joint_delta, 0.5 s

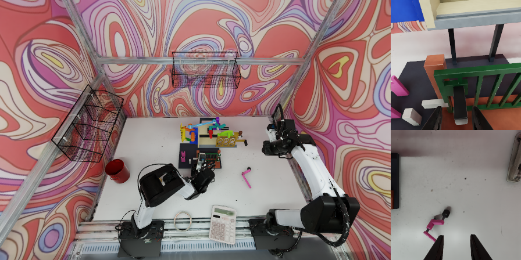R joints -3 77 72 -60 -3 -2, 310 -312 200, 42 5 -91, 0 -100 -5, 29. L joints -59 114 41 45 -52 -18, 327 20 63, 95 -5 -30, -7 -100 -7, 32. Camera -123 65 890, 64 -2 -77, -2 -100 1

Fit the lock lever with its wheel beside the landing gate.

R500500500500500500501 L499495508531483496501
